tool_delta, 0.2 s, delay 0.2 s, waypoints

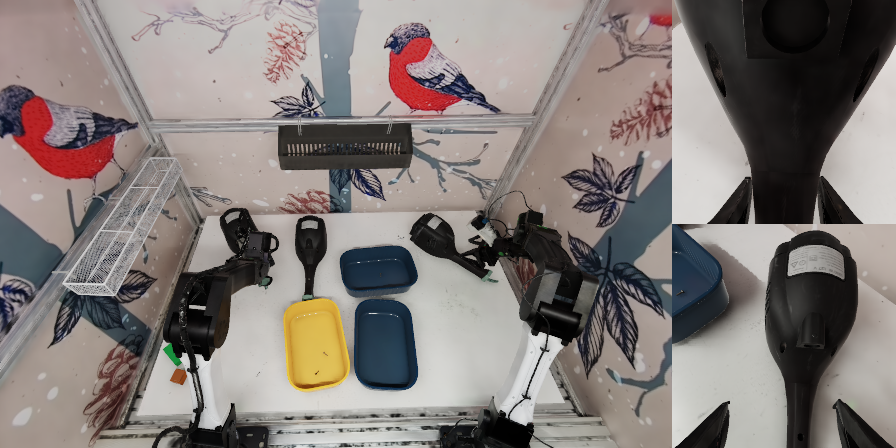R 426 784 600, -59 66 47, 62 -1 79, 72. L -277 835 594, -33 70 63, 85 -6 52, 44. Camera 896, 0 74 67, 100 0 0

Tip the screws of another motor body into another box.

R500500500500501500501 L513479520514513495456
